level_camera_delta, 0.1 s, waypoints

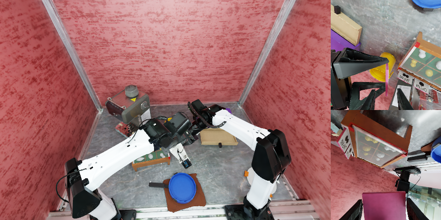R 50 608 385, -73 65 -22, 53 33 -78, 55. L 34 564 347, 21 87 45, -82 41 -40, 27. Camera 803, -1 71 70, 100 2 0

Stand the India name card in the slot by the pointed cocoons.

R503495490496502497490 L496494499503500499501
